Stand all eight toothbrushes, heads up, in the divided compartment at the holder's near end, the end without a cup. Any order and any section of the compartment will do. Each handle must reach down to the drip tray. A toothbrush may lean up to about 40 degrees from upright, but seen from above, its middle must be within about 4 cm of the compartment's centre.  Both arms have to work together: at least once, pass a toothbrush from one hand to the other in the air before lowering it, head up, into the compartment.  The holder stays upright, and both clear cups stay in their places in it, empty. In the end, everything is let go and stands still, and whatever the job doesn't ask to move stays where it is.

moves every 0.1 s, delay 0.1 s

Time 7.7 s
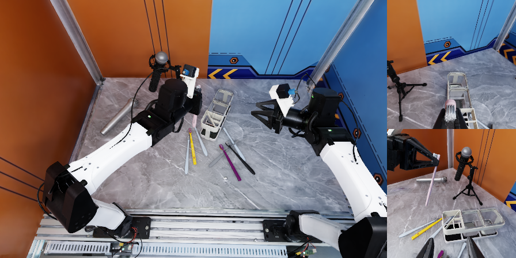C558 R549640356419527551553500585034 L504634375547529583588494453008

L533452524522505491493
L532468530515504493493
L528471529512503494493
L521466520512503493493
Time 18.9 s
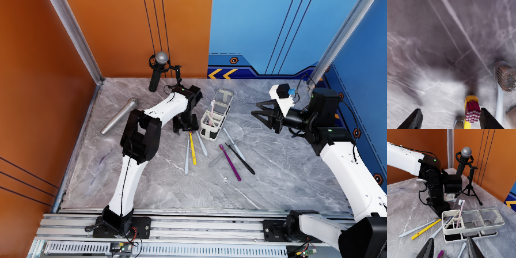C558 R549640356419527551553500585034 L489711376499600501599501514061

L500507501
L499506500499501500466
L499506499499501500466
L499506499499501500481
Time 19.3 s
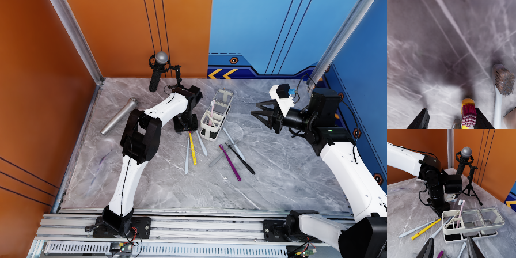C558 R549640356419527551553500585034 L489711377500600501599500514037

L499505500
L499505500
L499505499
L499503499
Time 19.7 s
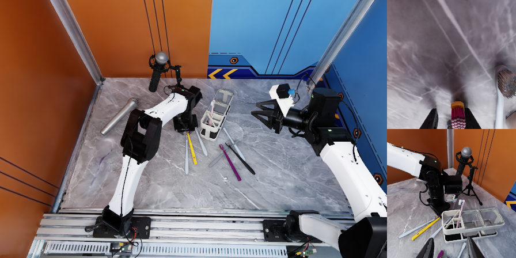C558 R549640356419527551553500585034 L489712377500600501599500514028

hold
L500500500500500500473
L500500500500500500473
L500500500500500500488
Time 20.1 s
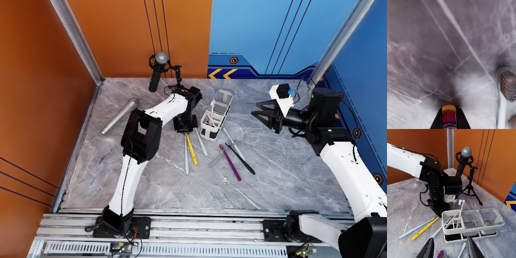C558 R549640356419527551553500585034 L489713377500600501599500514012

L500500500500500501489
L500500500500500501489
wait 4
L499487502503500500490
L499474505507500500490
L500450507515500500490
L502427509522501500490
L504405503532505499490
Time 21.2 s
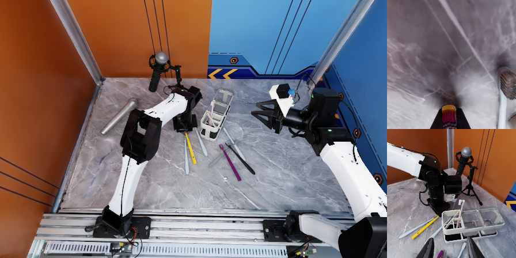C558 R549640356419527551553500585034 L488710377498600504599501514012

L507395496539508499490
L508404481542512501490
L509415476543515503490
L512422480545514504490
